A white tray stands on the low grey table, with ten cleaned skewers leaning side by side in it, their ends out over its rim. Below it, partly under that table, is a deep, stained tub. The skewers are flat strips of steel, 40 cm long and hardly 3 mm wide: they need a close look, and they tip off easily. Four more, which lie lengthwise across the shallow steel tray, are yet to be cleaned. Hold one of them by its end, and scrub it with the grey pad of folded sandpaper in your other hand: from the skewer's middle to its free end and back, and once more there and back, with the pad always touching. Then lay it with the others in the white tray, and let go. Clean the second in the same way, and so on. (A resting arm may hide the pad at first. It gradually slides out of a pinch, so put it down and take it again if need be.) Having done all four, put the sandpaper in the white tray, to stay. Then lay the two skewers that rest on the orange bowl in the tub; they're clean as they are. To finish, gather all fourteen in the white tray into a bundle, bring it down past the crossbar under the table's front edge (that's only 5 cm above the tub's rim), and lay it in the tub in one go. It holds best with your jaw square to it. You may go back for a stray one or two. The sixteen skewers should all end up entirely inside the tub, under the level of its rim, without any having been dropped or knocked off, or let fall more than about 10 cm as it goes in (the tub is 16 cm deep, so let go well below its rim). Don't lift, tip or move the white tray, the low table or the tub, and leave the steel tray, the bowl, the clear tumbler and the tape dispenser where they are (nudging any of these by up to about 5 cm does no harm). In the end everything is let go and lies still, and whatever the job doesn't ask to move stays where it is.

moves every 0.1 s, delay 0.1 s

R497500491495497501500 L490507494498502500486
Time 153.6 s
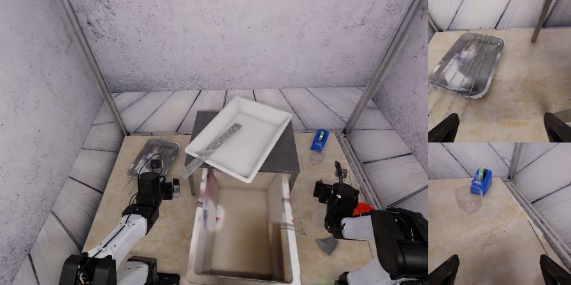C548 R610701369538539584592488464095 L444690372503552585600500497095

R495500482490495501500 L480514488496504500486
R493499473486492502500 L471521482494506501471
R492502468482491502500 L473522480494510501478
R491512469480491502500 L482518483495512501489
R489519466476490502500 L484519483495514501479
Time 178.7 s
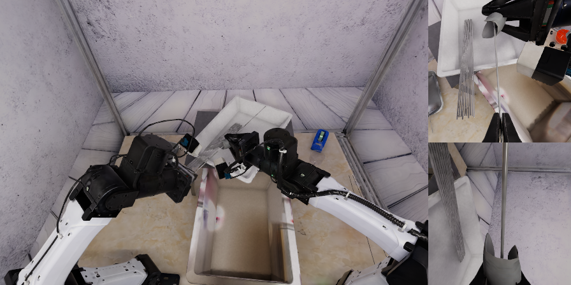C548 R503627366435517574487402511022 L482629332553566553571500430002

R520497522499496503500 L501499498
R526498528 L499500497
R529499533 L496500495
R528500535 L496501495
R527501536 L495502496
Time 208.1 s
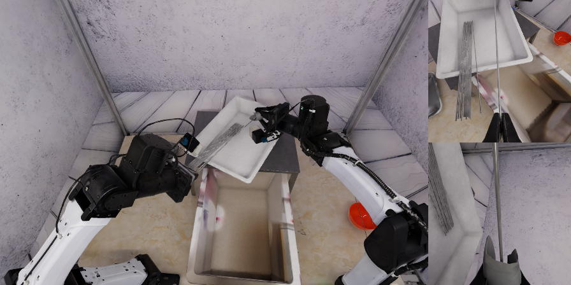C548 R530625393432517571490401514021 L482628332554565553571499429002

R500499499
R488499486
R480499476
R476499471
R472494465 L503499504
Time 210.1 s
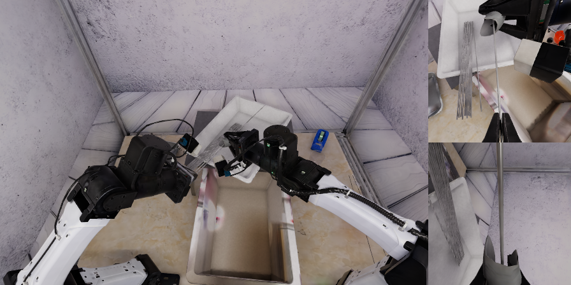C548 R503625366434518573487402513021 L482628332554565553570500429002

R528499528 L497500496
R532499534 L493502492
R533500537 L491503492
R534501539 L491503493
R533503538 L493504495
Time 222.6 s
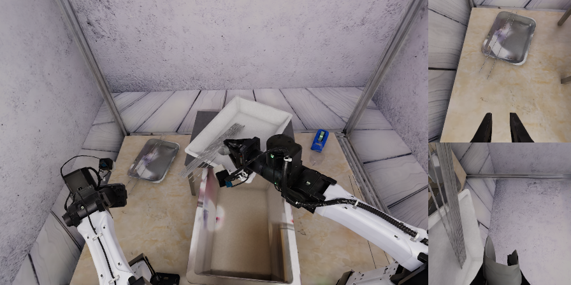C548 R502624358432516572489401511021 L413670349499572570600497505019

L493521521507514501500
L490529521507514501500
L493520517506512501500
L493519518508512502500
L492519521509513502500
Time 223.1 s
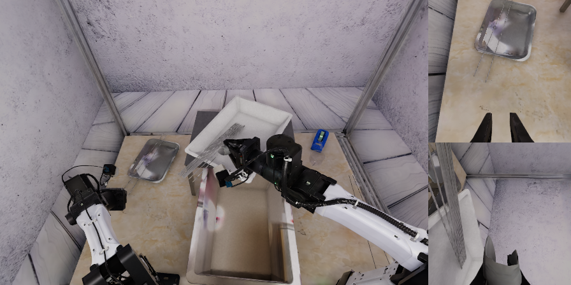C548 R502624358432516572489401511021 L410683354507572569600496494019

L489529522507514501500
L493522518506512500500
L492519518508512501500
L492518519509512501500
L491523519507512500500
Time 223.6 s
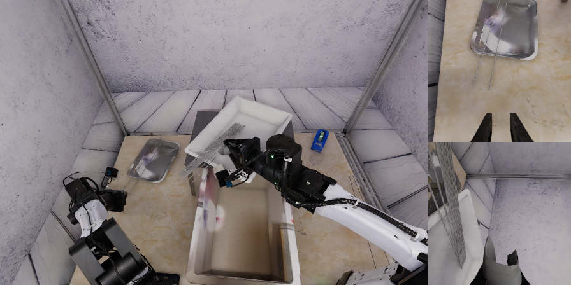C548 R502624358432516572489401511021 L405695360514570570599497484019

L494523516506511500500
L495516515507510500500
L496510513507509500500
L497509511507508499500
L498506509506507499500
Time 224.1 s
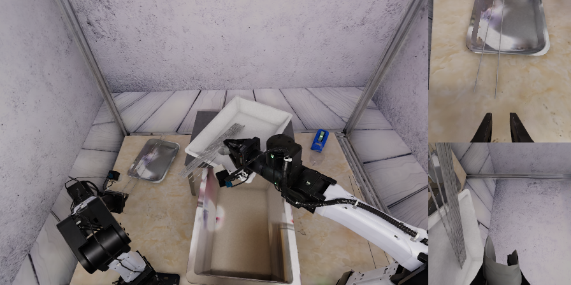C548 R502624358432516572489401511021 L402705364519570569597497476019

L498502509506506499500
L498502508505506499500
L498502508505506499500
L497502508505505498500
L497499508505505498500
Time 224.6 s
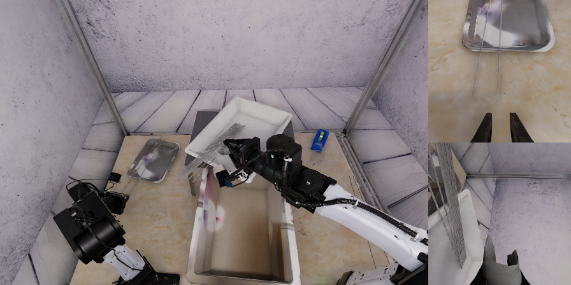C548 R502624358432516572489401511021 L401709366521569569596498473019

L498496508506504498500
L499494507505504499500
L500494506505504498500
L501494504504504498500
L501495504504504498500
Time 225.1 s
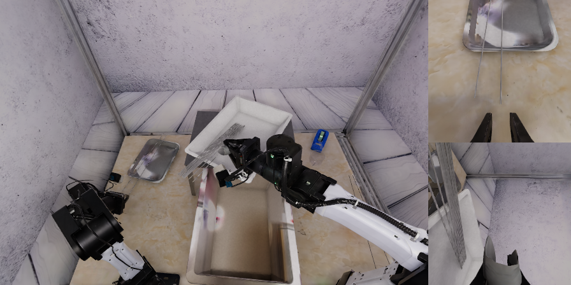C548 R502624358432516572489401511021 L401710367522568570596499471019

L501495503504503498500
L502498502502502498500
L502499500
hold
hold
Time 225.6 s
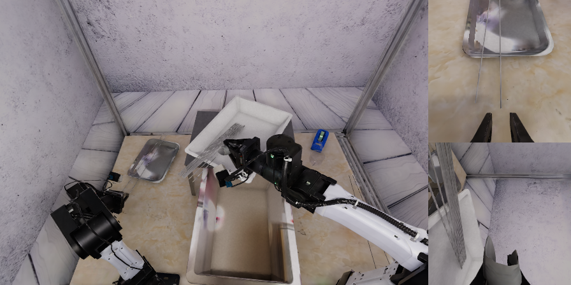C548 R502624358432516572489401511021 L401709368525565571595498468019

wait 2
L501506505
L503511510
L504515514
L503514515
L502511514
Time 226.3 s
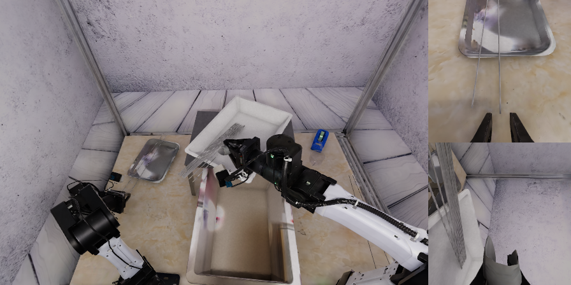C548 R502624358432516572489401511021 L402712370527565571594497467019

L499507509
L498507508500497502500
L499508507499497502500
L500511507498498501500
L501511507498498501500
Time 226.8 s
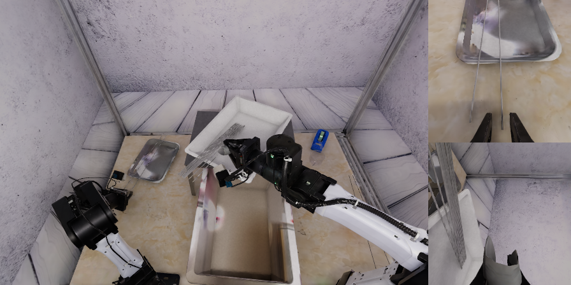C548 R502624358432516572489401511021 L402714373527564572594497467019

L500511507498498502500
L499507507499497502500
L498504505499497503500
L497503504499497502500
L498503502499498502500
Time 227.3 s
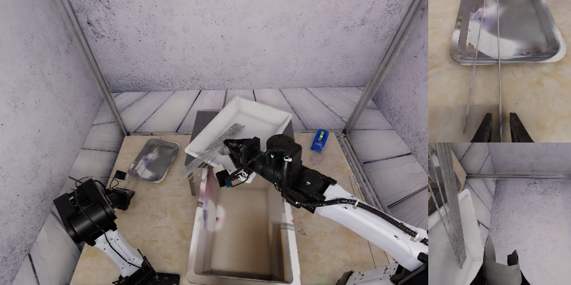C548 R502624358432516572489401511021 L403716375527564572594497467019

L499504502
L499504502499498502500
L499504501
L499503499
L500503498
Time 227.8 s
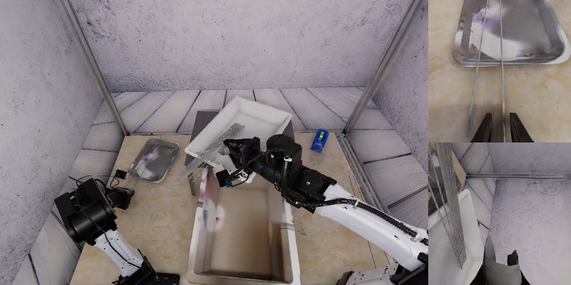C548 R502624358432516572489401511021 L402716376525565572595498468019

L501503498
L502503498
L503503498
L503502498
L502501499
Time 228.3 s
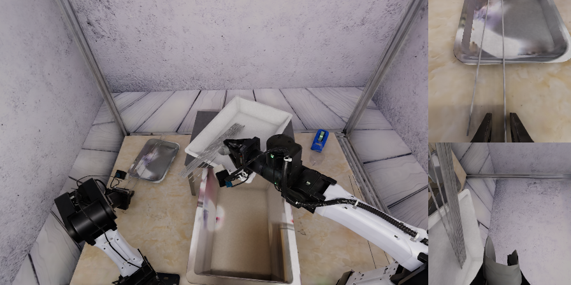C548 R502624358432516572489401511021 L402717375524565572595498469019

hold
hold
L500499500500500500495
L500499500500500500495
L500499500500500500494
L500499500500500500494
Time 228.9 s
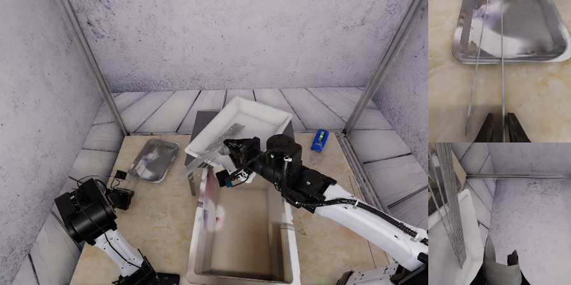C548 R502624358432516572489401511021 L403717375525565572595498469014

L500499500500500500495
L500499500500500500495
L500499500500500500495
hold
hold
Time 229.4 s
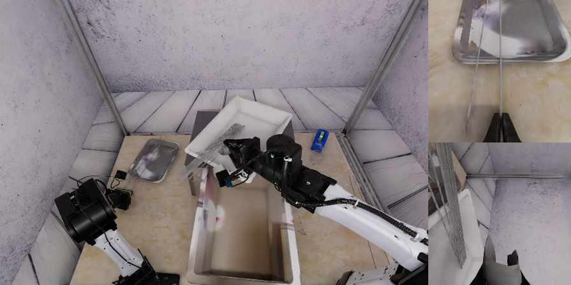C548 R502624358432516572489401511021 L403717375525565572595498469002

hold
hold
L499485498
L499470496
L498468496
L498459498
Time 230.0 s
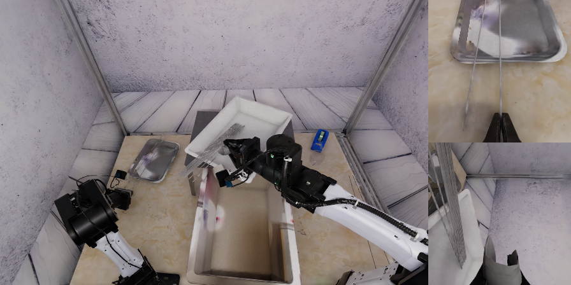C548 R502624358432516572489401511021 L403714374525566571595497469002

L502458496501498501500
L505456493
L508454492500495500500
L512455492500493500500
L517457490499491500500
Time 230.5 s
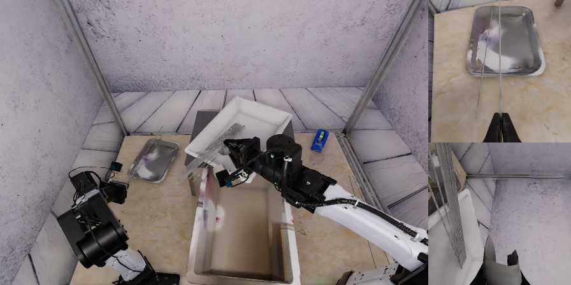C548 R502624358432516572489401511021 L405698373522565573596500471002

L512468492499492499500
L511470491498491499500
L511471490497490499500
L515462490498489500500
L509463493500491501500
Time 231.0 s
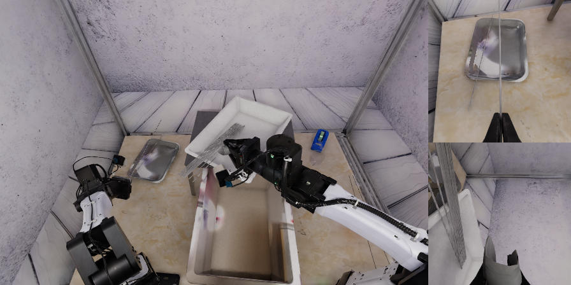C548 R502624358432516572489401511021 L413686369516566574598499479002

R495500500 L508462493501490501500
R490500500 L508464491500489500500
R486500499 L514460490500489501500
R488501499 L508463492501490501500
R487500497 L507463492501489501500
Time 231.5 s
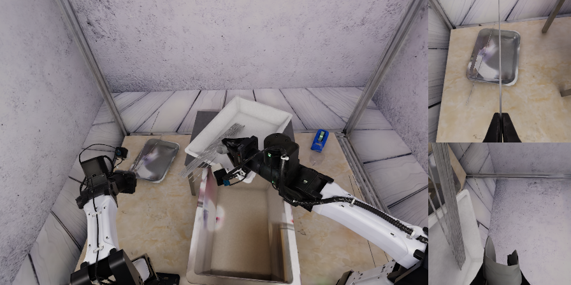C548 R501625359432516572489401511021 L420672367510565575599501487002

R486499498 L507464490499488501500
R484498499 L512459489499487501500
R486499499 L507463491501489502500
R491499499 L506464489501488502500
R496497498 L507466488500488501500
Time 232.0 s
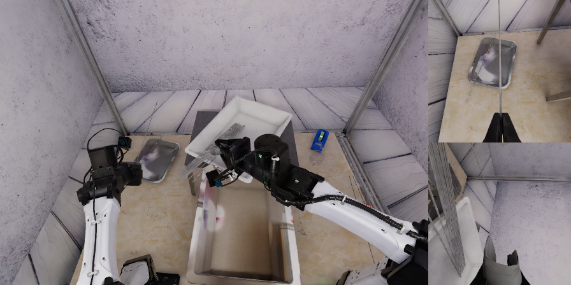C548 R496626359432517571488401512021 L427658364503565576600502495002

R497496498 L511459487500488501500
R497496498 L506464489502489501500
R497496497 L506467487501491501500
R497497498 L511471485500493501500
R498498499 L518465485500496501500
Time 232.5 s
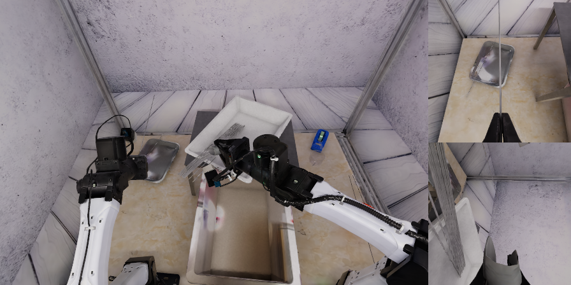C548 R495625359432517572488401512021 L434646361498565576600502500002

L511472489501496501500
L512477488500499501500
L517482485499504501500
L525477485499508501500
L529477484500513500500
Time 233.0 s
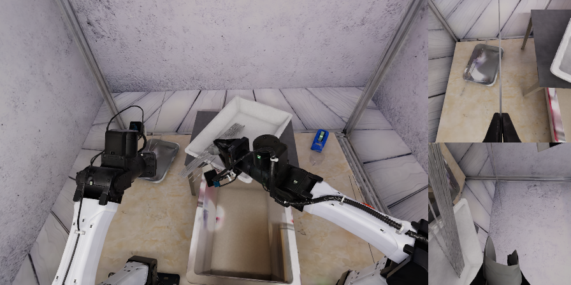C548 R495625359432516572489401511021 L445637356504566575600502493002

L531481483500516499500
L520489487500512499500
L524490486500515499500
L530487485500519499500
L527486488502517499500
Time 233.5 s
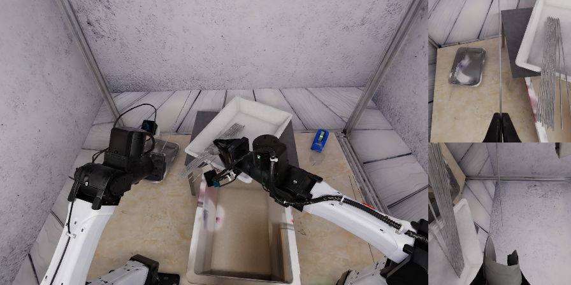C548 R495625359432516572489401511021 L456632350518567572597500475002

L526488487502517499500
L524491486502515500500
L526490484502516500500
L519489488503512499500
L513490491503509499500
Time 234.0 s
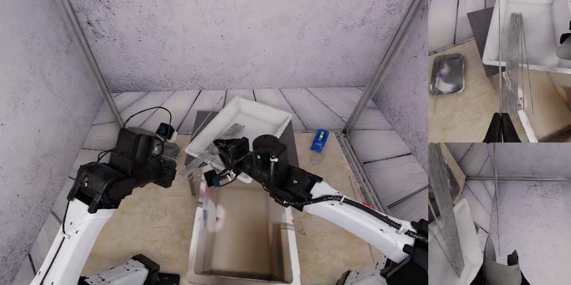C548 R495625359432516572489401511021 L467631344534567565589499455002

L511492493503508500500
L511491492503508500500
L510491493503507499500
L509490494503506499500
L508491495504506499500
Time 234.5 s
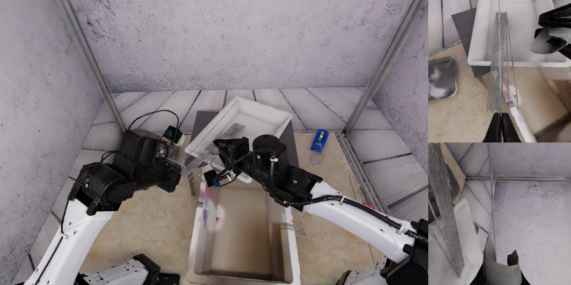C548 R495625359432516572489401511021 L471631341540568562585498447002

L508490495504506499500
L507491495504506499500
L505490497504504499500
L503490498504503499500
L501490500504502499500
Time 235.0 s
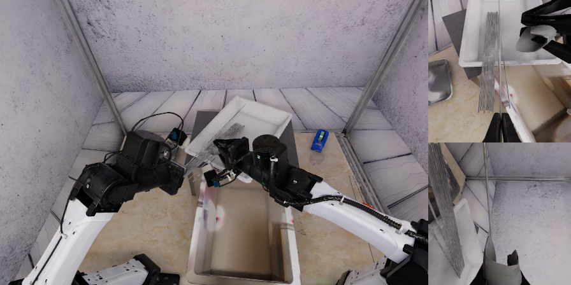C548 R495625359432516572489401511021 L474631339543568559582498442002

L500491500503501499500
L500491500503501499500
L500490500504501499500
L500492501503501499500
L500495501
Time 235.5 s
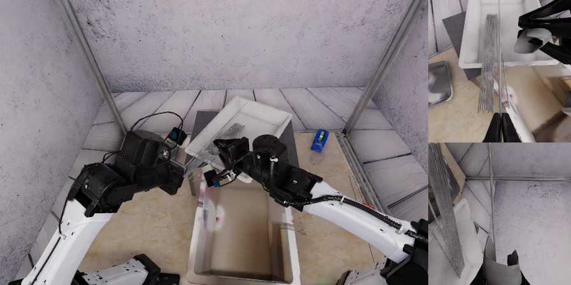C548 R495625359432516572489401511021 L474629339544567560581499442002

L500496501
L501497501
L501497501
L500498501
hold
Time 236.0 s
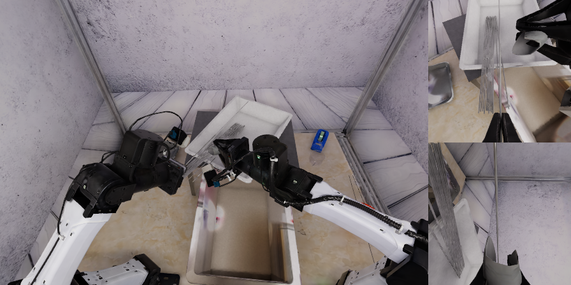C548 R495625359432516572489401511021 L475628338545566560580499441002

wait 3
R500503500 L501499500
R500506500
R500507500 L502500499501501500500
R500507500 L502500499
R501509499 L504500497500502500500
R500510499 L506501496500503500500
R501510499 L509502493499505501500
R501510499 L512502490500507501500
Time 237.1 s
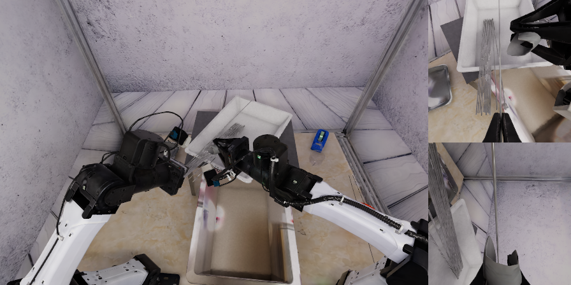C548 R495624359432514572490401510021 L476628338547565559579499439002

R501508499 L514502488499508501500
R501503499 L513502488499508501500
R502498501 L511502490499507501500
R503498502 L510503490499506501500
R507499504 L508502492499505501500
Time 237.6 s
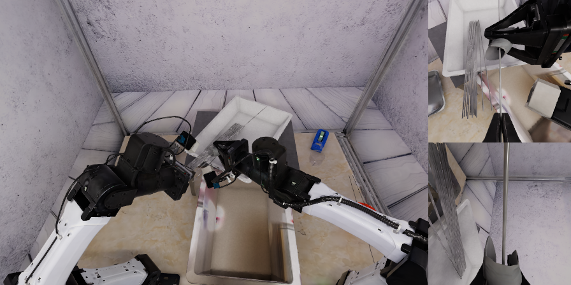C548 R495626359432516572489401511021 L480628334552565555573500432002

R510500508 L507502493499505500500
R514500512 L507502493498505499500
R520500517 L507503493498505499500
R529500527 L507503493498505499500
R537501535500503498500 L506504492497505500500
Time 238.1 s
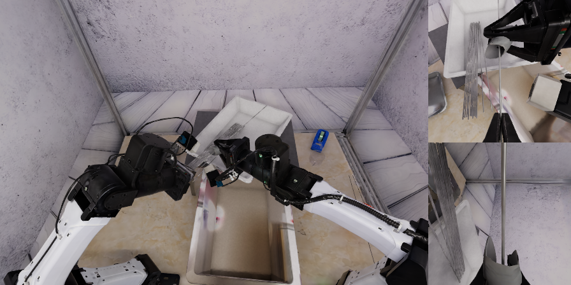C548 R496626360429515569490401511021 L481627334552565556573501432002

R534503533500503498500 L505504492497504500500
R535503534500503497500 L504505493497504500500
R535503536500503497500 L503505493497504500500
R539503541500504497500 L502505493497503501500
R542504546500505497500 L501505494497503501500
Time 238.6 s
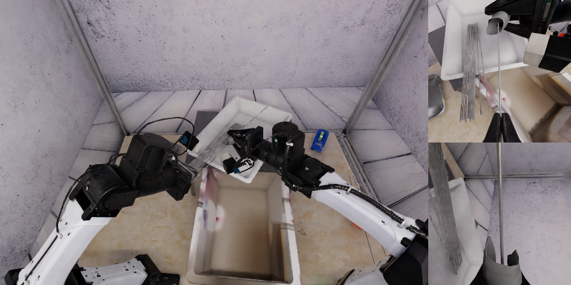C548 R507625370428514568491401512021 L482627334553564555572501430002

R541505546500505497500 L500505494498502501500
R539505544500504497500 L500505495498502501500
R539504544500503497500 L499504496
R539503544501503497500 L499503496
R540502543501503497500 L499503496
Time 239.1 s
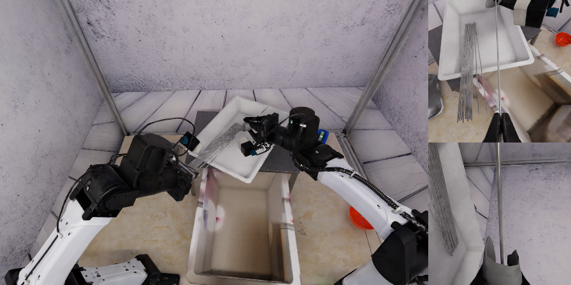C548 R520626384429514569492401512021 L483627333554564554571500430002

R535502537501503497500 L499503497
R530502531500503497500 L499503497
R516502517500503497500 L500503499
R506502506500503497500 L500502500
R493502493501504498500 L501502501
